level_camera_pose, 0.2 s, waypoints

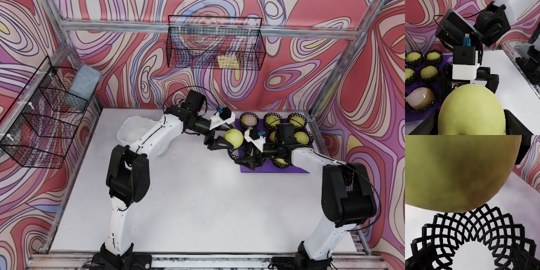R 165 733 499, -91 35 20, 22 2 97, 89. L 120 642 496, 92 36 -16, -16 -3 -99, 72. Camera 886, 2 78 62, 100 -3 0
R541683375409535520522502597089 L530661374592536484484497401072

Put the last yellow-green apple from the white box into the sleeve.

R541683375409535520522501597078 L537665376592537487486500401070
